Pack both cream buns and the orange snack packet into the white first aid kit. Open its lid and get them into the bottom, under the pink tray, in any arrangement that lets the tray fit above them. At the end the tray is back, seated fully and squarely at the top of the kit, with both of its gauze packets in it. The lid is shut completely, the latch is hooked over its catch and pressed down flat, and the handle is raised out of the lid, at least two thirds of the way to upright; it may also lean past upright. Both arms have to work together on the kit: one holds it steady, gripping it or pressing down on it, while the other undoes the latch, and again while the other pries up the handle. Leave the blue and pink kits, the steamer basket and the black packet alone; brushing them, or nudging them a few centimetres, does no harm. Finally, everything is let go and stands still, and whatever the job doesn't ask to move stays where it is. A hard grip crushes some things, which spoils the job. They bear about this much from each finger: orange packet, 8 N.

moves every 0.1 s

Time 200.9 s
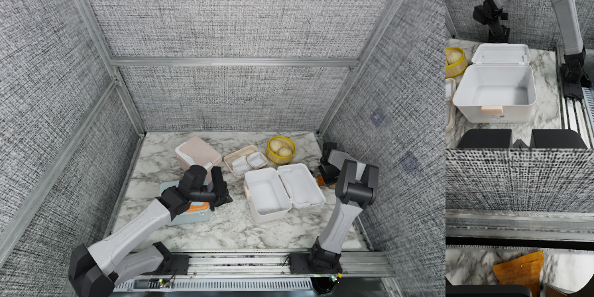C550 R640722379556583503505500400062 L511669328589543516518499402000

R500500496
R501500497
R501500498
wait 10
R501499499
R500498499
hold
R501498501
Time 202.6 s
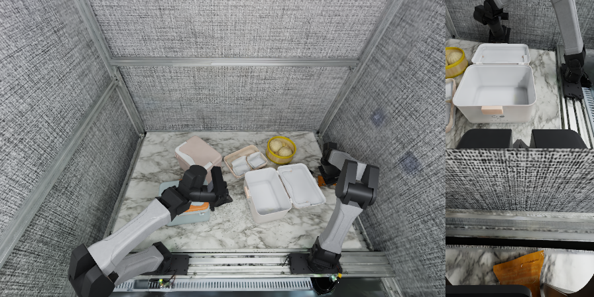C550 R640721378556583502505499400062 L511669328589543516518499402000

R501498501
R500498502
R500498502
R501498502
R501498502
R501498502
R500498502
R500498501
R501498502
R501498502
R501496502501500499495
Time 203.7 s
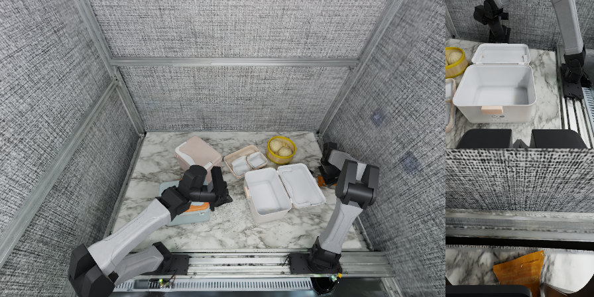C550 R640721378556583502505499400061 L511669328589543516518499402000

R501493502501500499495
R501488504
R502482507
R503483511504500499500
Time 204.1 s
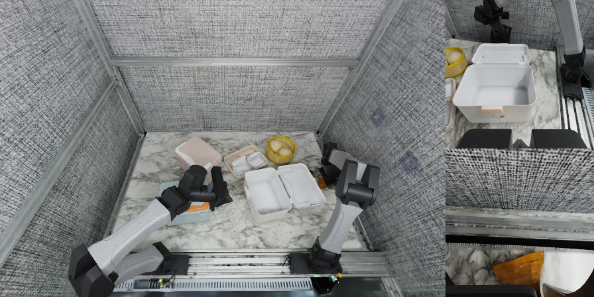C550 R639721375555583497505493400058 L511669328589543516518499402000

R503485516506500499500
R503486517507500498500
R502488516507500498500
R501489516507501499500
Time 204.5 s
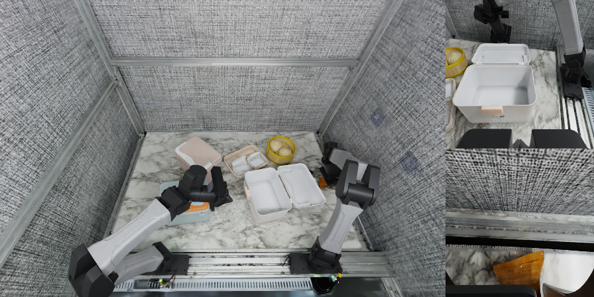C550 R640720375556583497505493400058 L511669328589543516518499402000

R501489516507501499500
R501490514507501499500
R499494510505501500500
R498496506503500500500
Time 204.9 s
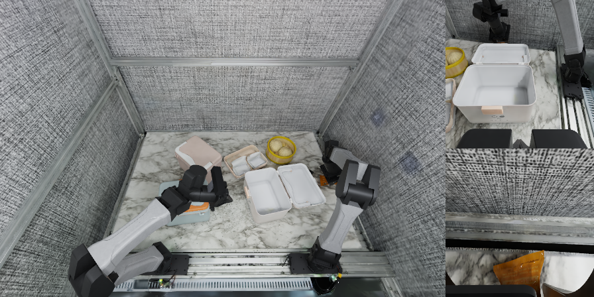C550 R641718378556583499505496400058 L511669328589543516518499402000

R498496505503500500500
R499497503
R499497502
R499498500
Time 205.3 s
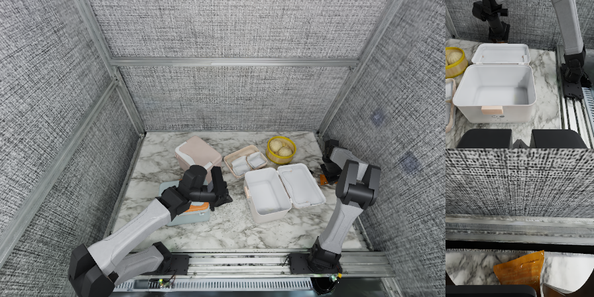C550 R641717379557582501504498400058 L511669328589543516518499402000

R498499500
hold
R498501499
R498502499
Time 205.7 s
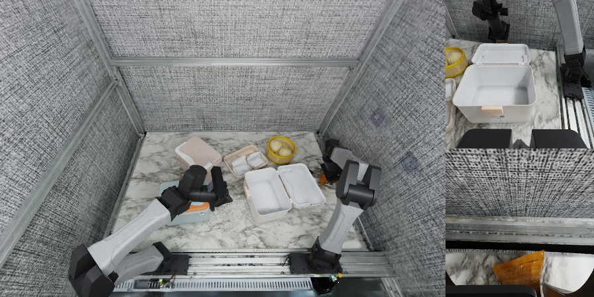C550 R641717379557582501504499400058 L511669328589543516518499402000

R499502499
R499502499
R499502499
R499502498
R499502498
R499502498
R499502498
R499502498
R502492503
R504483507
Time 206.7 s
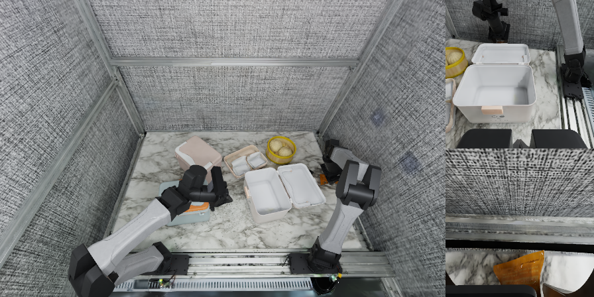C550 R640716378556583500504497400058 L511669328589543516518499402000

R504467510
R506456513503500499500
R503449510
R502443508503498499500
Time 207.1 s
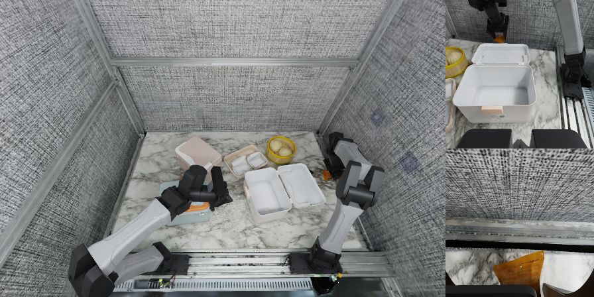C550 R641705378555583498505494400058 L511669328589543516518499402000

R490444507504490499500
R478449504504482499500
R467460498501477500500
R462470494498474501500
